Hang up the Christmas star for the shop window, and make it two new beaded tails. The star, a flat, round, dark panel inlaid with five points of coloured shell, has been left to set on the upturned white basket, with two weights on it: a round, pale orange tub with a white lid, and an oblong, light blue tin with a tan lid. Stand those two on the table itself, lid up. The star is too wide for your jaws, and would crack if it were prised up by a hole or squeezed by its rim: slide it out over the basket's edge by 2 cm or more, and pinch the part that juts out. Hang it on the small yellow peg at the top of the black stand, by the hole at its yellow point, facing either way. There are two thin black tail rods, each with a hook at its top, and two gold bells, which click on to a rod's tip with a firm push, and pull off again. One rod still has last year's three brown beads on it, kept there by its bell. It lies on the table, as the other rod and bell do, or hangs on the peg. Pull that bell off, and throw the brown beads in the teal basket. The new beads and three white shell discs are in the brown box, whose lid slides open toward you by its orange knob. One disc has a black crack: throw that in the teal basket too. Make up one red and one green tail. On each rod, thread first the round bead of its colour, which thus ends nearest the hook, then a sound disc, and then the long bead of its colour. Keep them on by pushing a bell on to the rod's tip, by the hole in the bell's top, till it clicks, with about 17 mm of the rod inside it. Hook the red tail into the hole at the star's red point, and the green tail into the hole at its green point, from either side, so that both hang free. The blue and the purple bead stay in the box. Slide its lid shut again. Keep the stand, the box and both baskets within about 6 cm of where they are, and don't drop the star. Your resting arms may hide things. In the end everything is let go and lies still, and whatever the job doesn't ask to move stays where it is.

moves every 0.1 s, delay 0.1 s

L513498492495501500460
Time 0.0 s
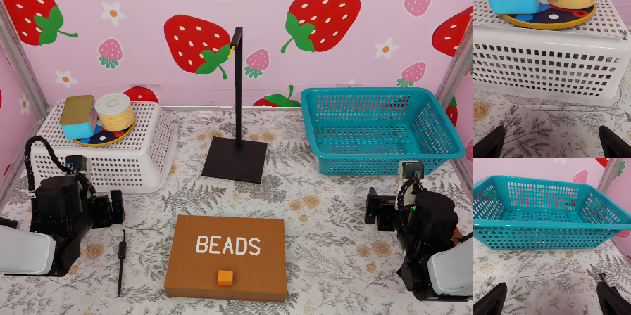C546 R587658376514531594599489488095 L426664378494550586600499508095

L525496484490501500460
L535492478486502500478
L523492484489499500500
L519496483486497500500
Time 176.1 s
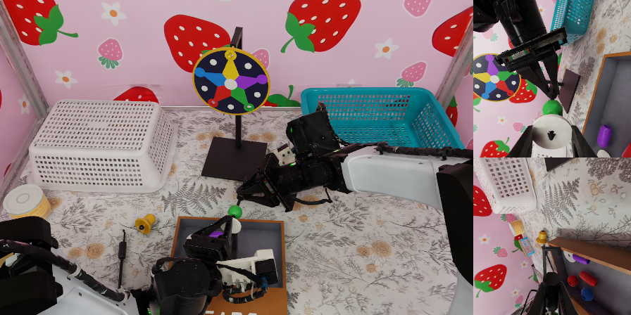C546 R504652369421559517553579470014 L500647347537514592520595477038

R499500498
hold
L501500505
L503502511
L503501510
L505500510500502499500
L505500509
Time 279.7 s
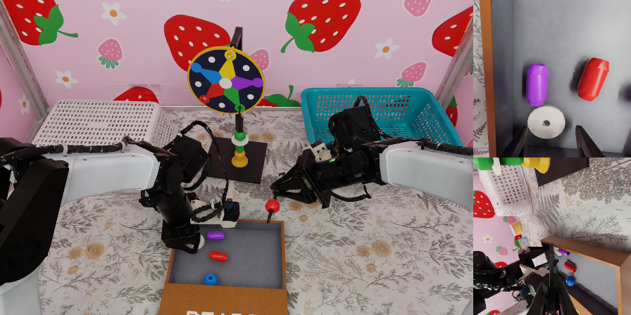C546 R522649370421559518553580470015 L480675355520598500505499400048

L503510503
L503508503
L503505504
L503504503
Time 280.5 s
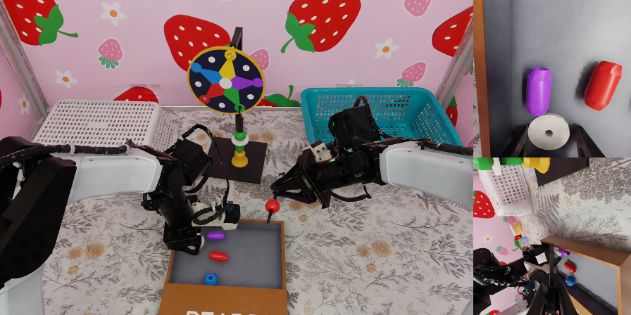C546 R522649370421559518553580470015 L480678356521598501505500400048

hold
hold
L500500501500500500484
L500500501500500500484
L500500501500500500491
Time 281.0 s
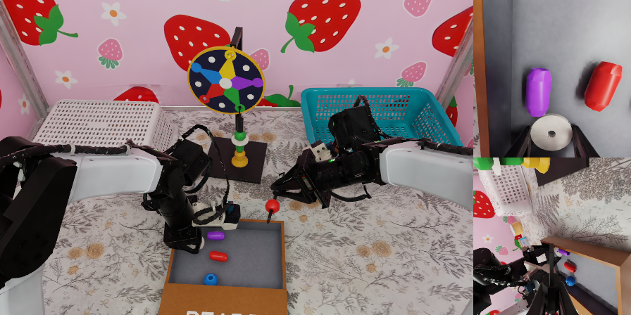C546 R522649370421559518553580470015 L480678356521598501505500400040

L500500501500501500494
L500500501500501500494
L500500501500501500494
L501485501500501500504
L501470501
L501465501
L504456501503501499500
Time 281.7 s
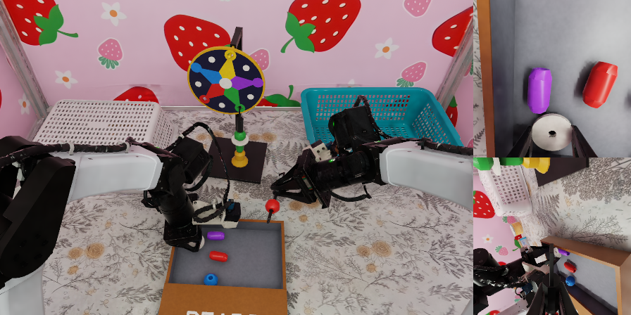C546 R522649370421559518553580470015 L481676356520598500505499400038

L507449498505502500500
L508447498506502500500
L514444501509503500500
L516446501511502500500
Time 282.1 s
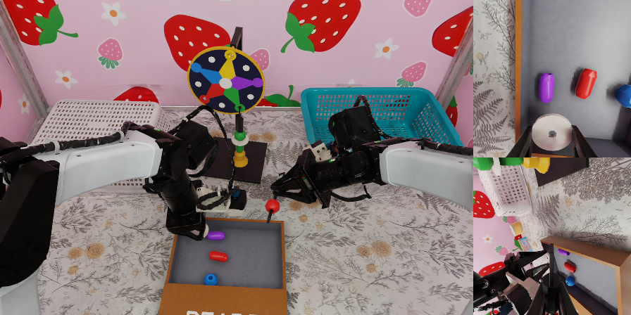C546 R522649370421559518553580470015 L484665357521598502502502400038

L517447501512502501500
L512455501511501501500
L513454503512501500500
L514452504513502500500
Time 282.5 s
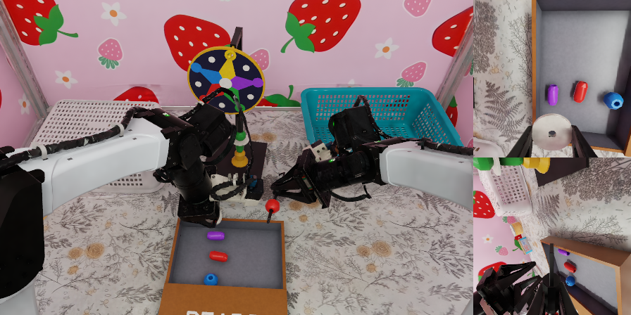C546 R522649370421559519553580470015 L491655357521597510498511401038

L518446505515502500500
L516451505514502499500
L515452504515502500500
L514452504515502500500
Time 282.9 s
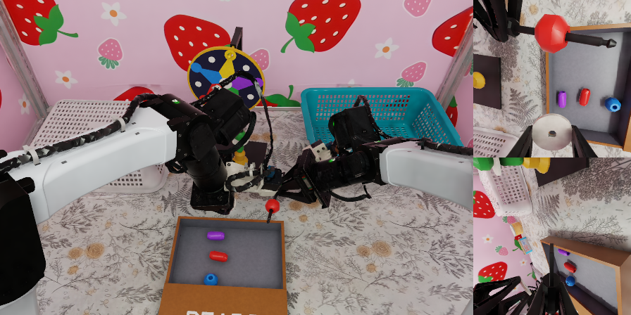C546 R522649370421559519553580470015 L498644358522596519493521402038

L517447505517502500500
L521445504521503498500
L521449503523503498500
L511462503518501499500
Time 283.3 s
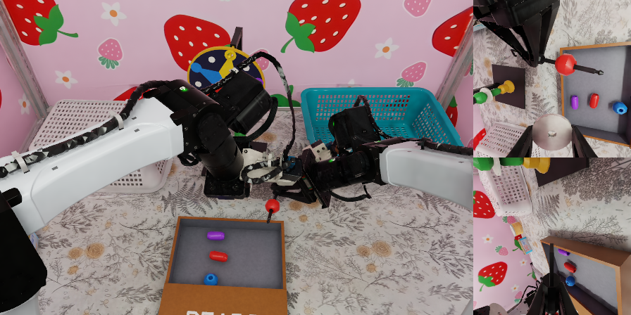C546 R522649370421559519553580470015 L505633358523592531488535407038

L511459504522501496500
L512453505527501493500
L513452503531502490500
L513455499533503489500
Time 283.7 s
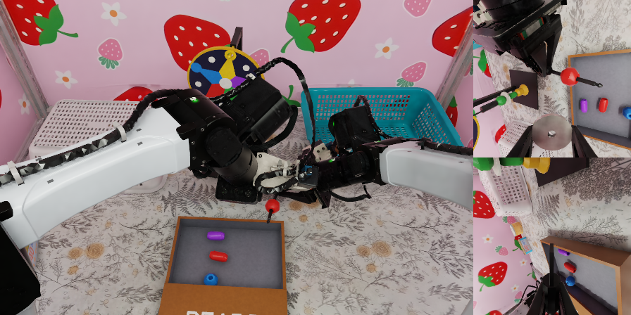C546 R522649370421559519553580470015 L510628356525586544484548414038

L511460501533501488500
L511462503533500486500
L509465502533499484500
L507467501534498481500
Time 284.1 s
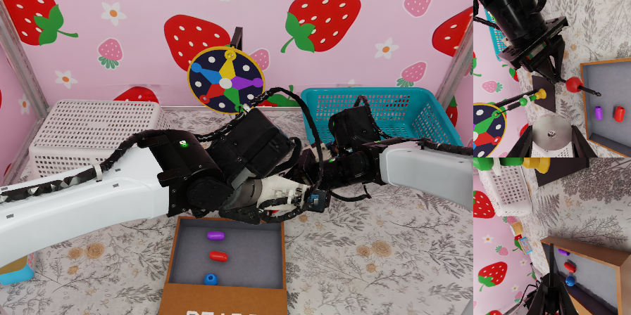C546 R522649370421559519553580470015 L513626352532572561482568429038

L501474498533497479500
L497478496531496477500
L492483496528495476500
L489485496525495476500
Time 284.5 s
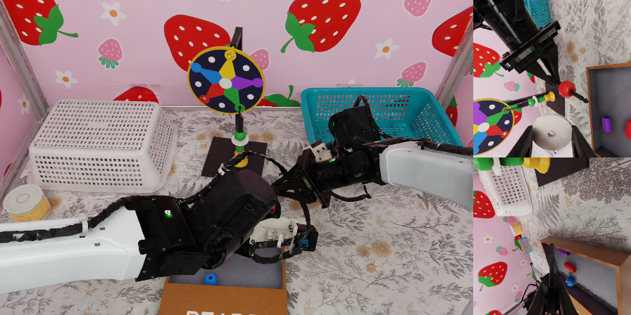C546 R522649370421559519553580470015 L512633347539554574486583447038

L489484496522495476500
L488485495520495476500
L487487494519495475500
L485490493518495476500
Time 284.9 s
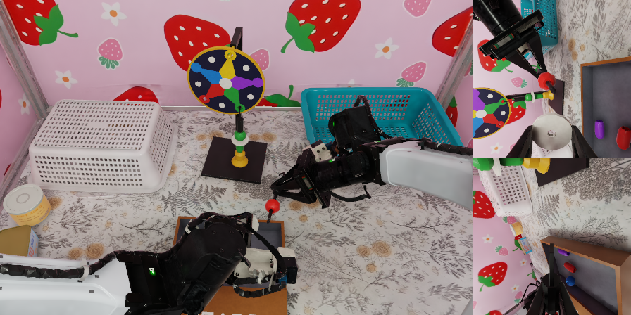C546 R522649370421559519553580470015 L507643343543539581495591459038

R488502501 L486491496516494477500
R477504502 L489491499515495478500
R475505502 L492485502513495480500
R477504505 L496477506511496481500
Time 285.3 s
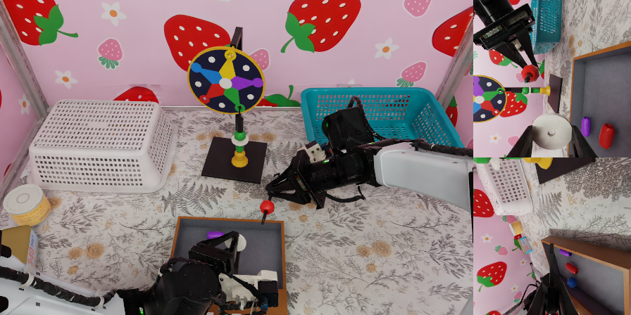C546 R518650369421559517553579471015 L501652340545528585503594467038

R482501509 L500471509509496483500
R484499511 L500472509508497485500
R484498510 L498479508506497489500
R486498509 L496483508505497491500
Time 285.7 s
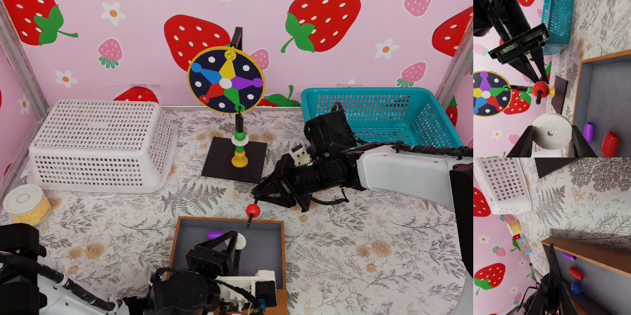C546 R512652369422560516554579470015 L502650341546519587512595472038

R491497508 L496485507504497492500
R495496507 L497486508504498493500
R497496506 L499487510503498493500
R498496506 L499487512503499493500
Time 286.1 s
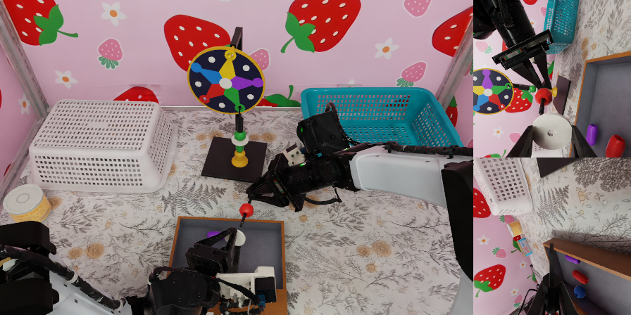C546 R509653370422560517554579470015 L501650342545517588514596474038

R498496506 L501486512503499493500
R498496505 L502483509504499493500
R498496504 L504481506504499493500
R499498502 L504479505504499492500
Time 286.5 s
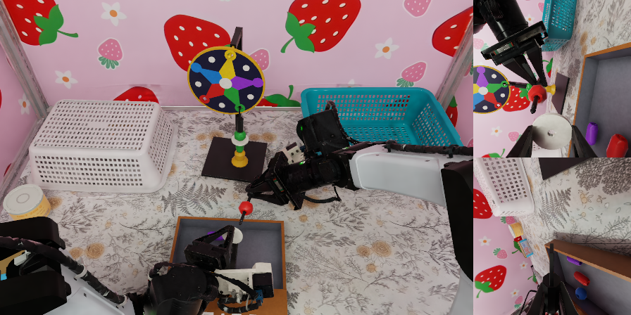C546 R509652371422559518553579470015 L500652344544519588513596473038

L504478505504499492500
L504478505504499492500
L504479505504499492500
L503480504504499492500
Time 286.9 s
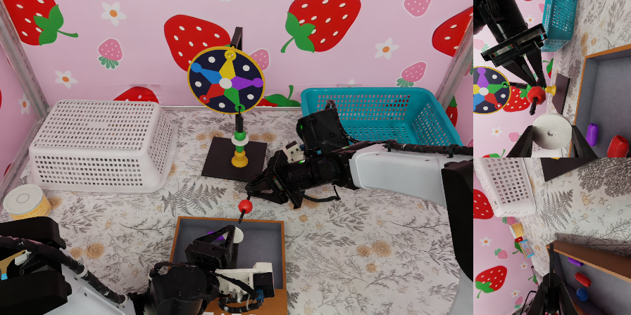C546 R509652371422559519553580470015 L501651345544518588514596474038

L501484503503499494500
L500490502502500496500
L499493501
L500496500
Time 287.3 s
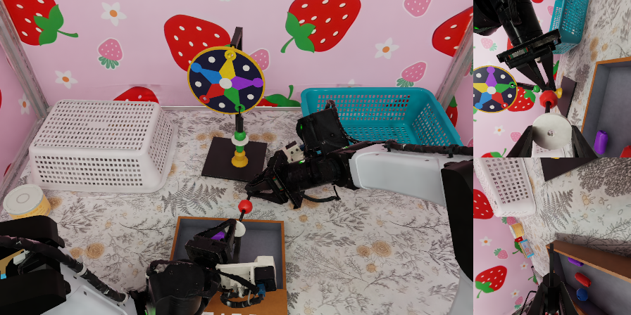C546 R509652371422559519553580470015 L502648346545513589519595476038

L500498499
hold
L500502499
L500502499
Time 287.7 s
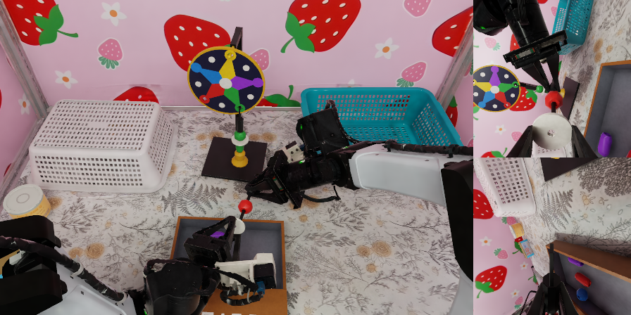C546 R509652371422559519553580470015 L502646346545512589521595477038

L500503499
L500503499
L500503500
L500502500
L499502500
L499502500
R498500499499500500490 L499502500
R497501497498501500490 L499502500500500500500
R497500498
R498500499 L499502500
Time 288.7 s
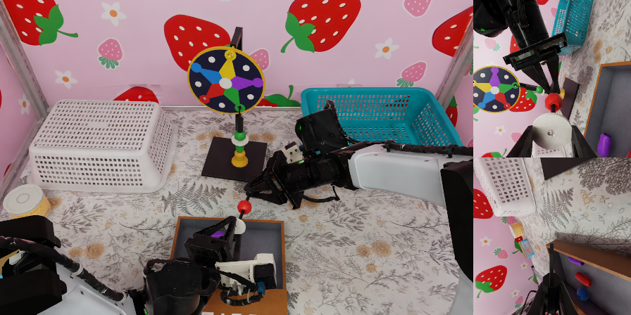C546 R508652371421559518553579470015 L502646346545512588521595477038

hold
L499502501
hold
hold
